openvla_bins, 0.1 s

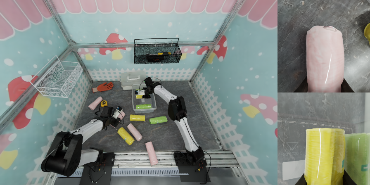R 38 32 953, -42 35 84, -9 -94 34, 40. L -177 229 812, 27 22 94, 84 42 -35, 39. Camera 797, 0 -62 -78

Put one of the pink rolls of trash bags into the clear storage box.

128 128 129 127 129 128 146 128 128 128 128 128 128 0
